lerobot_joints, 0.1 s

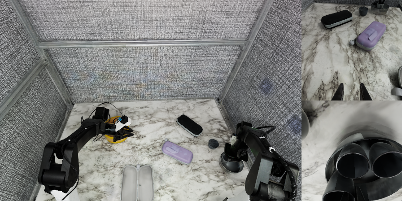R joints -26 94 64 -61 0 -1, 246 -422 67, -2 2 -100, -42 -91 -1, 7. L joints -8 110 78 -34 60 62, 387 100 142, 7 -89 -45, -100 -9 2, 21. Camera -64 19 864, 69 -4 -72, -5 -100 1
{"right_j1.pos": -26.0, "right_j2.pos": 93.8, "right_j3.pos": 63.9, "right_j4.pos": -61.3, "right_j5.pos": -0.3, "right_j6.pos": -0.9, "right_grip.pos": 7, "left_j1.pos": -8.3, "left_j2.pos": 110.5, "left_j3.pos": 78.5, "left_j4.pos": -34.1, "left_j5.pos": 60.4, "left_j6.pos": 61.8, "left_grip.pos": 23}

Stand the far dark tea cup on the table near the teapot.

{"right_j1.pos": -25.2, "right_j2.pos": 91.4, "right_j3.pos": 72.3, "right_j4.pos": -71.5, "right_j5.pos": 0.0, "right_j6.pos": -0.8, "right_grip.pos": 0, "left_j1.pos": -8.3, "left_j2.pos": 110.5, "left_j3.pos": 78.5, "left_j4.pos": -34.1, "left_j5.pos": 60.4, "left_j6.pos": 61.8, "left_grip.pos": 24}
